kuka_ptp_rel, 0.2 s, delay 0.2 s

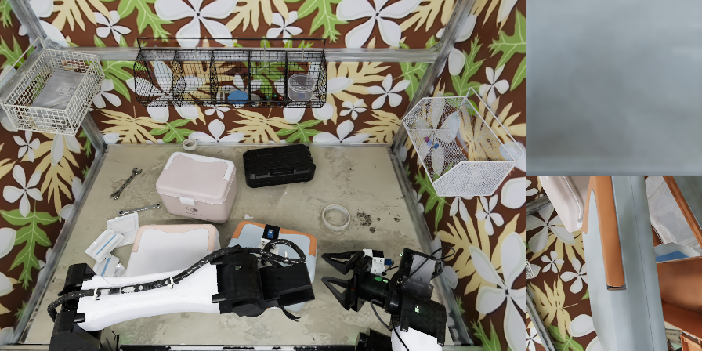R joints -23 31 36 -63 -65 55, 162 -202 208, 54 76 -38, -51 -7 -86, 63. L joints -81 105 102 -74 -28 -64, 144 -62 206, 50 -11 -86, -24 -97 -1, 30. Camera -106 -59 876, 63 0 -78, 0 -100 0

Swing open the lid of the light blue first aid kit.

R: PTP_REL {A1 6.55, A2 -3.01, A3 -3.26, A4 12.26, A5 5.69, A6 13.29}
R: GRIP(63.9)
L: GRIP(25.7)
